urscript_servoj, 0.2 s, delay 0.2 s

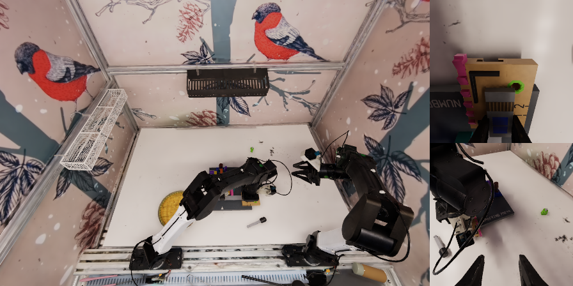R joints -24 83 63 -67 -60 -87, 285 -272 207, 37 78 -51, 91 -42 0, 34. L joints -59 137 117 -73 0 32, 238 -82 44, -2 4 -100, -100 0 2, 24. Camera -119 63 883, 64 0 -77, -2 -100 -1
servoj([-0.4155, 1.4428, 1.0960, -1.1630, -1.0402, -1.5176]) # right
rq_move(156) # right
servoj([-1.0264, 2.3913, 2.0489, -1.2693, -0.0072, 0.5560]) # left
rq_move(186) # left

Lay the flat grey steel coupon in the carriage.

rq_move(158) # right
servoj([-1.0327, 2.4752, 2.2034, -1.3547, -0.0411, 0.5571]) # left
rq_move(255) # left
